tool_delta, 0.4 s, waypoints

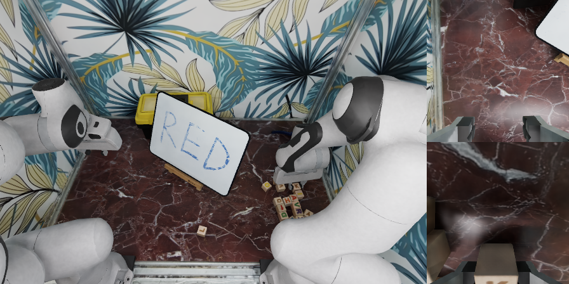R 366 855 438, 7 92 -40, 99 0 17, 29. L -389 620 439, 0 100 0, 100 0 -2, 44. Camera 882, 1 79 62, 100 -2 0

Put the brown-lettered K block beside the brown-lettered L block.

R466487444499500497471 L500500500500500500499
